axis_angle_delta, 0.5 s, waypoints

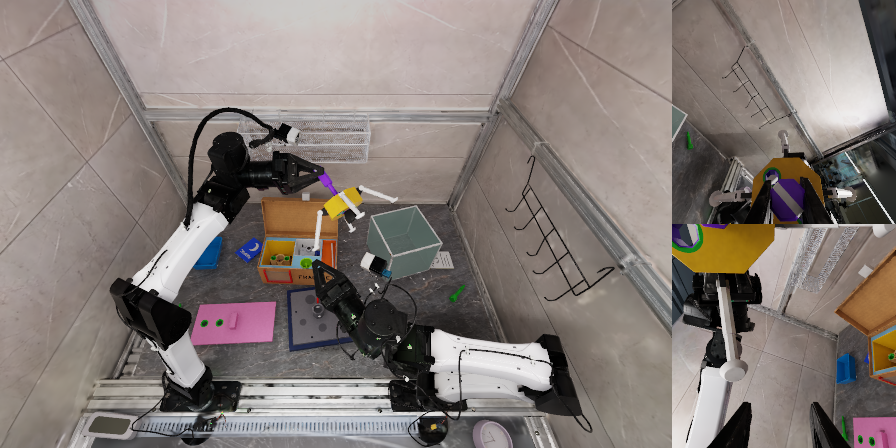R 179 -23 388, 83 56 7, 24 -25 -94, 41. L 349 -14 509, -1 -100 4, -48 4 87, 19. Camera -131 -48 905, 65 -1 -76, 0 -100 1

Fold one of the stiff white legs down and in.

right position: 2.6 1.4 3.9; rotation: 0.88 -0.12 -0.47 5.7; gripper: 4.1
left position: 0.0 0.0 0.0; rotation: 0.11 0.83 0.55 0.2; gripper: 0.0
